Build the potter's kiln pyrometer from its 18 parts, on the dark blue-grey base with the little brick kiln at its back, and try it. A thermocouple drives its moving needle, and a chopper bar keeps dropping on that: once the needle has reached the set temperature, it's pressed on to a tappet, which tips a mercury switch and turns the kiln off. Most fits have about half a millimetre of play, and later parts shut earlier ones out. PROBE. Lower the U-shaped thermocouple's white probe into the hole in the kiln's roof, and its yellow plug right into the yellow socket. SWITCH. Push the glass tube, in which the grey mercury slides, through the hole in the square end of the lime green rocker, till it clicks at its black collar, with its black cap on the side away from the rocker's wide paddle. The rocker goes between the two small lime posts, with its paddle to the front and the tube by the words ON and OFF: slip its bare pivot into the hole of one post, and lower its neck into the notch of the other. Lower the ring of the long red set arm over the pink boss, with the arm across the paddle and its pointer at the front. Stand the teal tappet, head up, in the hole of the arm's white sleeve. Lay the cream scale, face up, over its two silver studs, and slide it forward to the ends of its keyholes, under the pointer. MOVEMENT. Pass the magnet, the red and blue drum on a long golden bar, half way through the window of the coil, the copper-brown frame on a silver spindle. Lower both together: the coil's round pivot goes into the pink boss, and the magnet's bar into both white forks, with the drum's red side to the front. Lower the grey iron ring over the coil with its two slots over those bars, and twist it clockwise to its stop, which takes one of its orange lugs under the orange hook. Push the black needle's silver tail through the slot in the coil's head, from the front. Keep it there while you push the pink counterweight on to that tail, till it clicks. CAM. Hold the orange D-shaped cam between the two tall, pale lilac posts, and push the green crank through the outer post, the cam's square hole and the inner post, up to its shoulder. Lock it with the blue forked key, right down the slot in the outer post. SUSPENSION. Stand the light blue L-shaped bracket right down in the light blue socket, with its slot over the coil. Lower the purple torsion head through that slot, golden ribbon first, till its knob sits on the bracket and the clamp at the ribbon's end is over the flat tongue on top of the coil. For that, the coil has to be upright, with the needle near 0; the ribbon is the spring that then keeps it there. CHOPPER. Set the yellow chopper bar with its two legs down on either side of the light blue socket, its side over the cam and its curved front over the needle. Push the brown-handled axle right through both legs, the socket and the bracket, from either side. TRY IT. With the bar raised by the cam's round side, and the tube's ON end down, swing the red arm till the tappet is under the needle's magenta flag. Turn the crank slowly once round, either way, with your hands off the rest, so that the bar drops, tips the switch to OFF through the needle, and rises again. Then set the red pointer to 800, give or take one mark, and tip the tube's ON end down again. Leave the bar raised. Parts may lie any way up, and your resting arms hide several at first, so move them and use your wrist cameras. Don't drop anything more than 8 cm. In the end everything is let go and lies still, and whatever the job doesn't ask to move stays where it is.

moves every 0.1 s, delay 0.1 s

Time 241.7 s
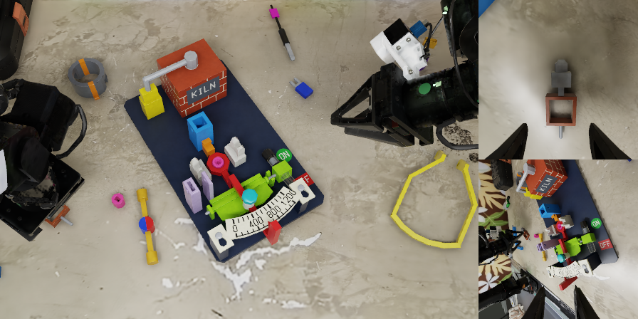C563 R536631330432572517573568503031 L432668316480597517554496584061

L496513511504501499500
L496512508503501499500
L497508508
L498506508502501499500
L498506505
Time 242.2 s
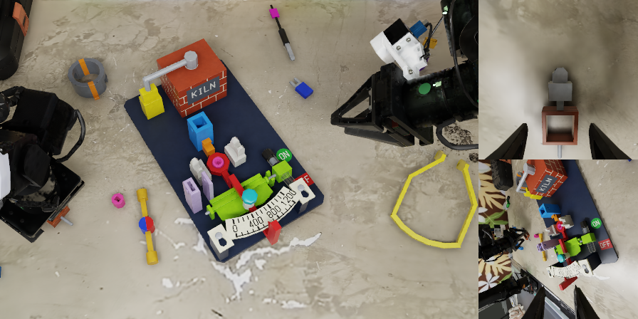C563 R536631330432572517573568503031 L431673317480596518554496584061

L498508504500501499500
L498506503
L499503504
L501501504502500500500
L501500505
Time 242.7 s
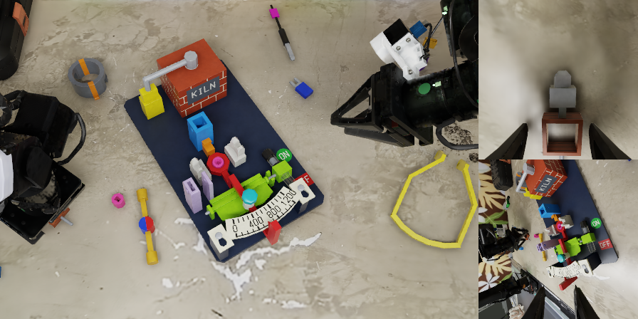C563 R536631330432572517573568503031 L430675317480597516554497584061

L501500504
L500500504
L499499504
L500499504
L500499503
hold
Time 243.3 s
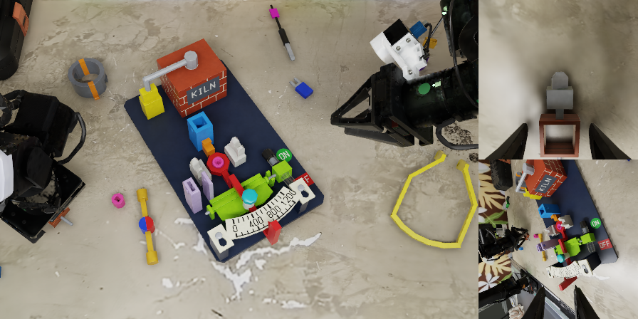C563 R537631330433572517573568503031 L430675317480596517554496584061

hold
hold
hold
L500500500500500499460
L500500500500500499460
L500500500500500499460
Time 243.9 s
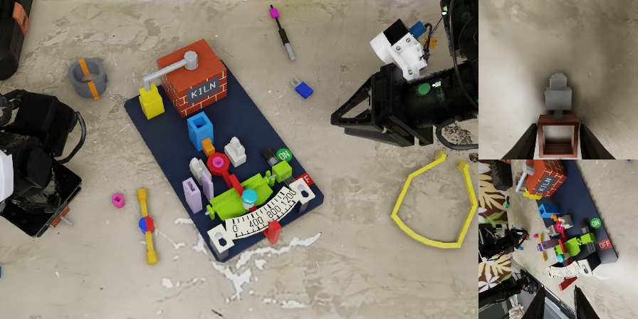C563 R537631330433572517573568503031 L430675318480596518554495584039

L500500500500500500466
L500500500500500500466
L500500500500500500466
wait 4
R501501500499500500511 L500485497498501500490
R501503500499500500511 L499471493496501500490
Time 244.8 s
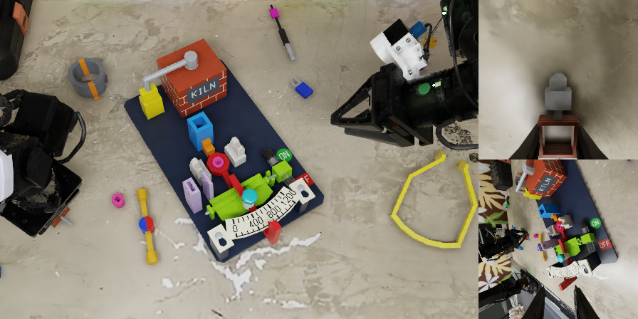C563 R537631330433572516573568503033 L430675317480596518554496584035

R501503500499500500506 L500470494497500500490
L502460497500501498490
L504456496500502498490
L506452497500503497490
L519459503503509494490
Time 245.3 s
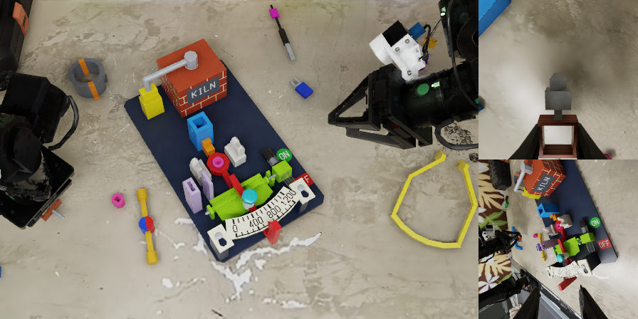C563 R537632330433572516573568502041 L430664317480596516554497584035

L531469505505516491490
L542480506506521489490
L547483510508523487490
L549481514511524486490
L550480516513524486490
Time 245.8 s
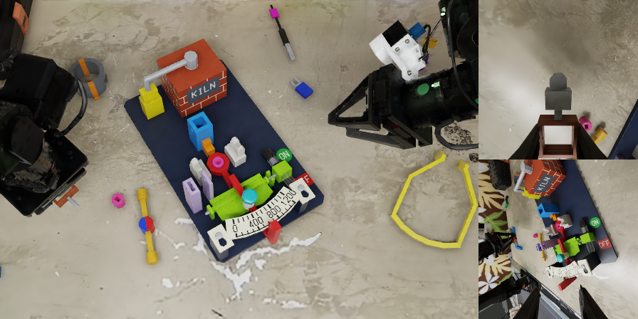C563 R537632330433572516573568502041 L440657319492597524567488573035

L552479515514525486490
L552479513515525486490
L552479511515525486490
L552479508515525486490
L552478505515525486490
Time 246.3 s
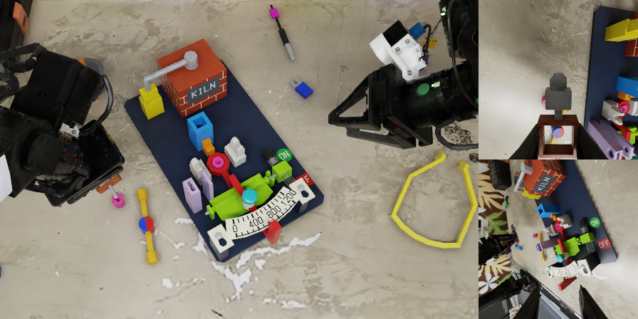C563 R537632330433572516573568502041 L457653323513593535582470549035

L552477504515525486490
L551475501516525486490
R499499500 L552473500516525486490
L551472497517526486490
L551470496517526486490
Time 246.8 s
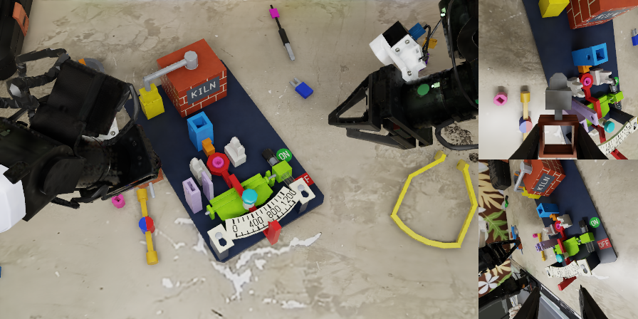C563 R537632330433572516574568502041 L473649323534585541587455521035

R499499499 L550469493518526486490
R499500498 L550467492518526485490
R485497494497494500500 L546468491518524486490
R471495490495489500500 L541468490517522486490
R461492489494485501500 L537470490516519487490
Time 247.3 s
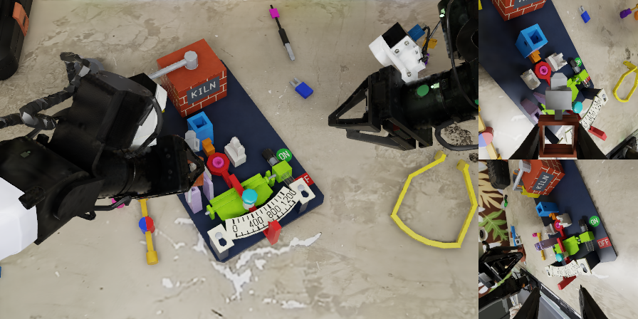C563 R536633329433573513574567502041 L488645321554574540583445490035

R456490489497484502500 L534471489515519487490
R460490490498486502500 L532472490515517488490
R465491491499488502500 L529474490514516489490
R471491494499490502500 L526475491513514489490
R480492496500493502500 L520476493511511490490
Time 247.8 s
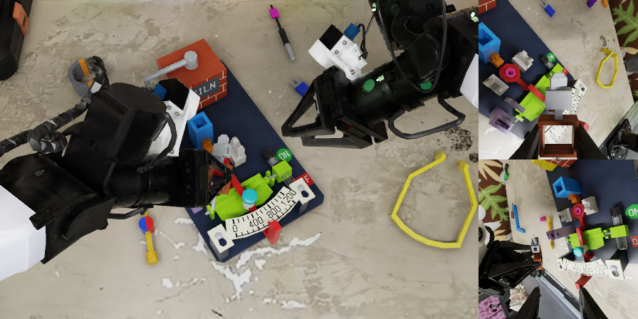C563 R521632326432573497572568512041 L497642317566566537575441471035

R486495497501496502500 L515482497510509492490
R489498498 L512487499510507493490
R488500499 L511491499509506493490
R488501500 L510493499508505494490
R489503500 L510492501508505494490
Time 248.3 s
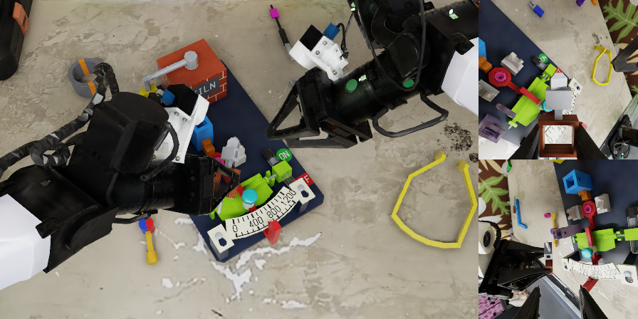C563 R517632325431572494571569515041 L498643316569562536572441465035

R490504500 L511491502508505494490
R490505500 L511493502508505495490
R491505501501500501500 L510495502507505495490
R493504501 L509494501506504496490
R494503501 L509492500506504496490
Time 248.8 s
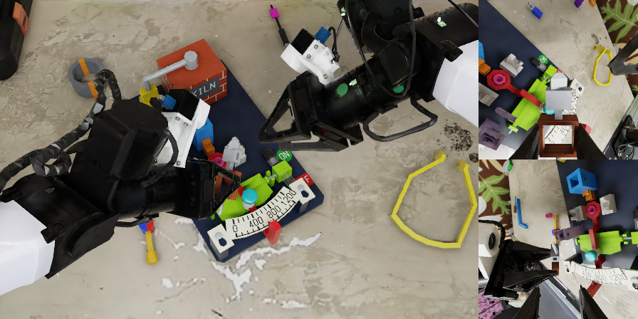C563 R514633325431572493570569516041 L499645317570561538571441462035

R495501501 L509489501506504495490
R495500501 L509489501505504495490
R496500501 L509489500505504496490
R496500500 L508490500505504496490
R497500500 L507491499504504496490
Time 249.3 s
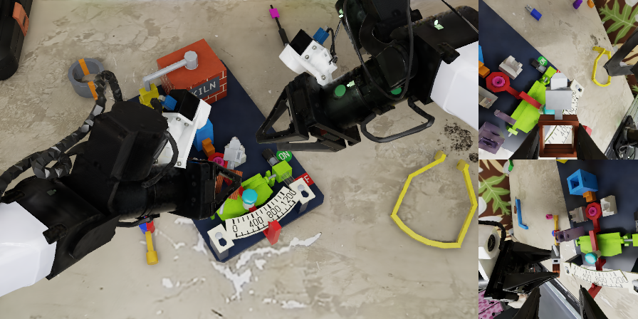C563 R514633325430572494570569517041 L500645317571559538570441460035

R498501501 L506493499503503497490
L504496498
L502498498
hold
hold
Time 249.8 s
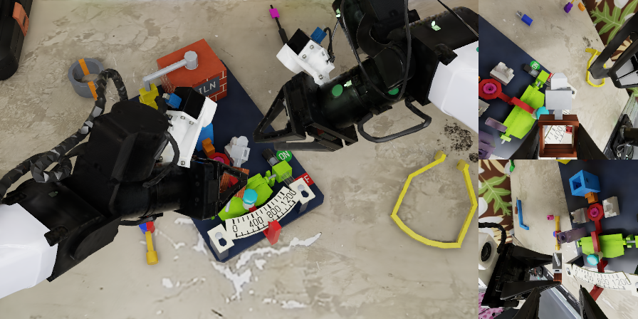C563 R513633325430571494570570517041 L501643317574556538567441456035

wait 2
R493506502
R487510504502500501500
R487510504
R488510504
R489507505
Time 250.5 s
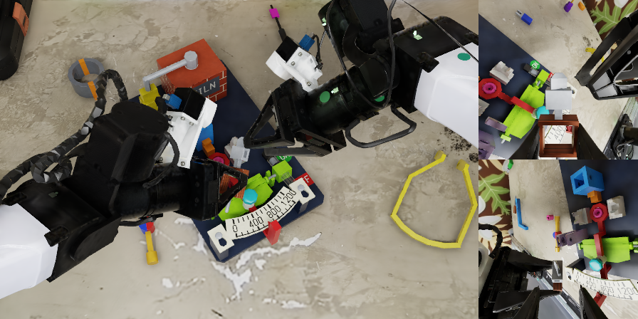C563 R510637325430571493569570517041 L501643317574556538567441456035

R489507504
R490508503
R494505504
R496505503501501499500
R496505501
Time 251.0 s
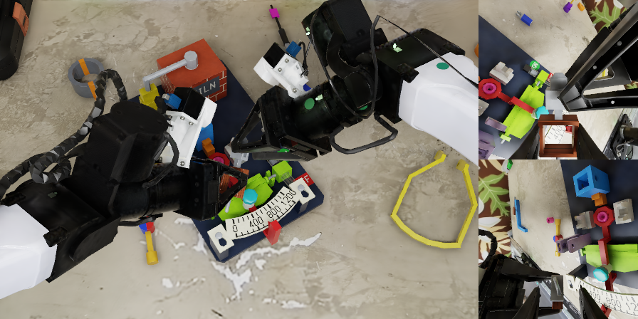C563 R506640325430571494569570517041 L501643317574555538567441456035

R495506499500500499500
R495507498
R497505500499500499500
R499503501
R500501502
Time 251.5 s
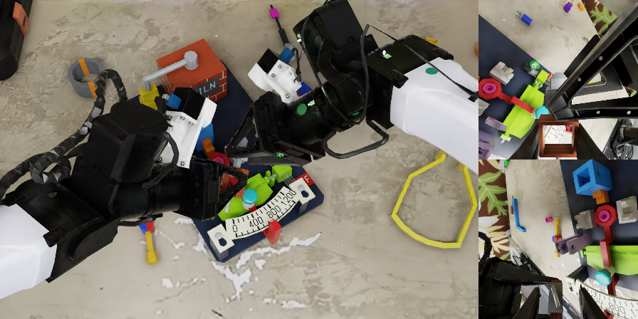C563 R504642324430571493570570517041 L501643317574556538567441456035

hold
R500498502
R500498501
R500498501
R500498501
R499498501
R499497501
R499497501
R499497501
R499497501
R500498500
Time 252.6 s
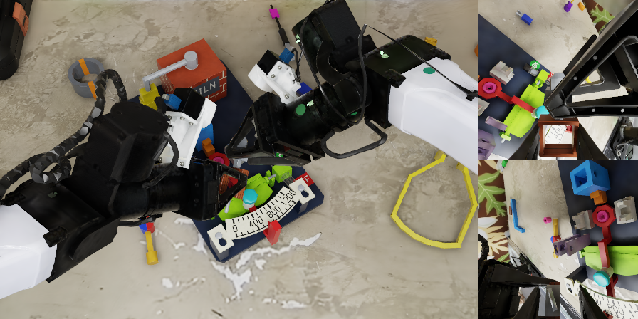C563 R504642324431572493570569517041 L501643317574556538567441456035

hold
hold
hold
R500500499500499500460
R500500499500500500460
R500500499500500500479
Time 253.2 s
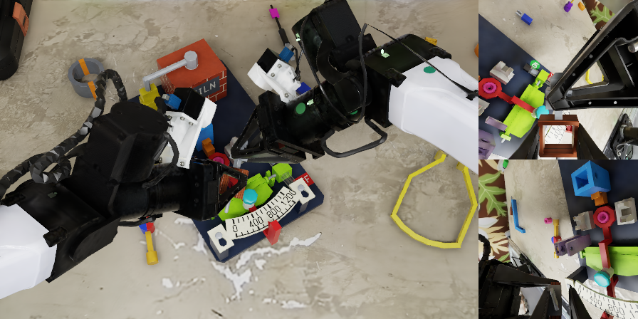C563 R504642324431572493570569517021 L501643317574556538567441456035

R502502501501500499489
R502502501501500499489
R502502501501500499489
R502502501
R502502501
R502502501
R502501501
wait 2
L500500500499500500514
R500500500 L500501499499500501514
L488497493497500502513
R499498498 L475492486495500503500
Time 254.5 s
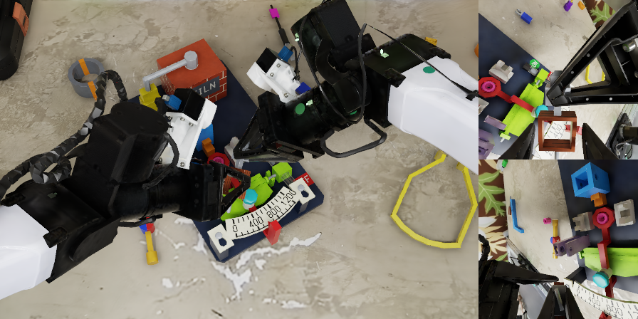C563 R504642325431572494571568518012 L501643317574556537567440456047

R498497498498500502490 L473478486496499503500
R498496498498500502490 L476469488497500502500
R497496498498500502490 L483466490497501502500
R498496498498500502490 L489473493497501502500
R497496499498500502490 L493484490493497505500
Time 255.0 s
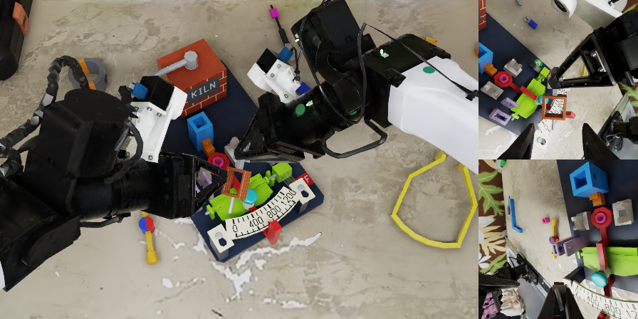C563 R505643324432573494571568519012 L493632314572557540569440460048

R498495500 L496496486487493509500
R498496501 L496511484484487513500
R498496501 L496524483483483515500
R498497502 L490542481482480518500
R499498501 L484549481482478521500
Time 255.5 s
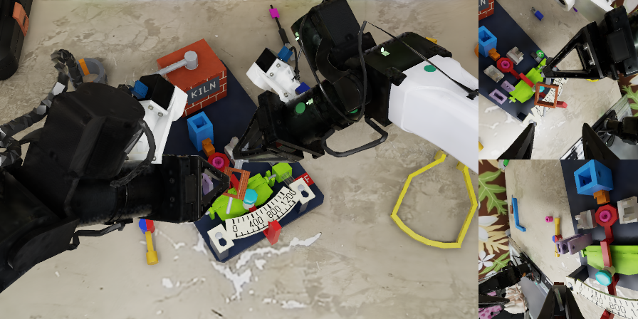C563 R504641324431572493570569518012 L494628309566565538575441470048

L484536488488483516500
R501501499 L480535487491483517500
R502502498498500499490 L478536485492482519500
R503487498 L476539480494481522500
R503472498498500498490 L473540479495481523500
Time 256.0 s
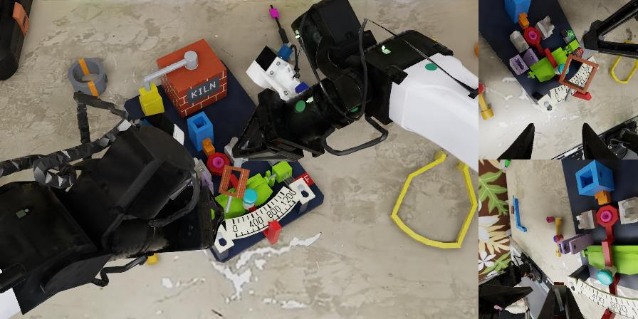C563 R504640324431572492570569517012 L492640301544581539589454495048

R502469499 L472533485497483520500
R500477501505499495490 L468529487501482521500
R500490501510499491490 L466528486504481523500
R499502506517499488490 L464527484508482525500
R496507510523498488490 L460524486511482526500
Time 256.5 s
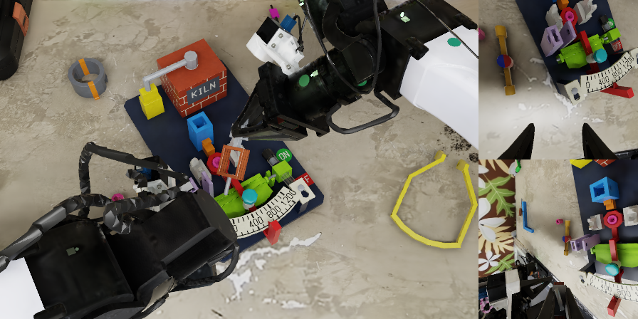C563 R503630325432573496571567520012 L487649293521588544595472511048

R496509515527498488490 L459517490516483524500
R497508520530499489490 L460510493520484523500
R498505521531499490490 L463504496524487520500
R497501523533500491490 L466500498526490519500
R497498523534501492490 L470496501529493516500
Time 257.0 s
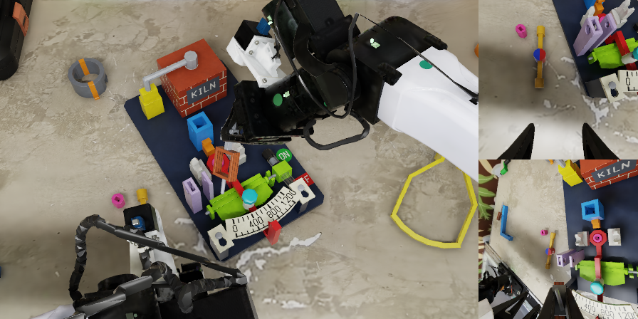C563 R501635328441580510577552536012 L481654287499582558597487521048

R496496524535501492490 L475493502530496514500
R496492524535502493490 L484496502530499510500
R496489525535503493490 L491498501530502506500
R498487522533505495490 L493513503522503506500
R499485520531505496490 L493525506515503506500
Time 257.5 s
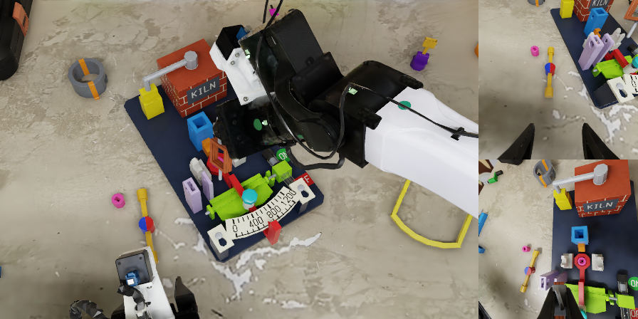C563 R498638333448578534580531551012 L477656284491560579597488520048

R501484519529506497490 L493533508509503507500
R501483518530507497490 L489531514505502508500
R501484517532508497490 L484526520503501509500
R499493519534509500490 L486514519503501509500
R498498522534509504490 L491505512503502509500
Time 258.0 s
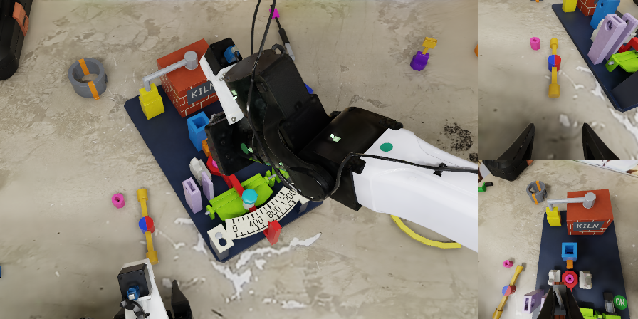C563 R497640336454569555583511555012 L475668286491554584598489518048

R499494523529508506490 L496499505504503508500
R499491519521507505490 L493498504504502509500
R499493514514505504490 L491498504504502510500
R501500507508504502490 L490499503503502510500
R503509502505503500490 L490499502503501509500
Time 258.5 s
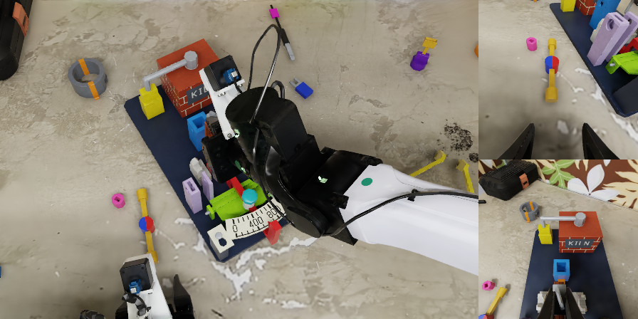C563 R496643341455552572585500553012 L475670288492553584598488517048

R504512501503503499490 L491500502502500508500
R505512500503503498490 L492500501501500506500
R504511500503503499490 L495499500
R504511500502503499490 L498499500
R504511500502503499490
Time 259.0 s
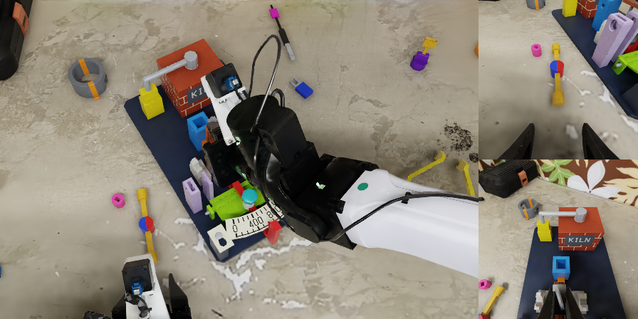C563 R496646340455552572585500553012 L473670289488550586599496516048

R504508501503503499490
R504506501503503499490
R503504501503503499490
R503503501503503499490
R503503501503503499490
R503503501503503499490
